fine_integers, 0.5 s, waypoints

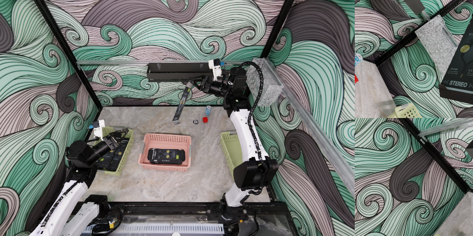R 426 -132 481, 48 87 -1, 64 -36 -68, 58. L 264 175 321, 69 -72 7, -47 -37 80, 81. Camera -133 -66 883, 65 1 -76, 0 -100 -1
42629,-13221,48147,-16584,-2700,-10289,5766,26397,17509,32120,16031,1022,11091,8075

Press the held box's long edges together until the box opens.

33196,807,53457,-13443,-5712,-4225,5151,19858,12504,40225,11922,-1689,8760,7978
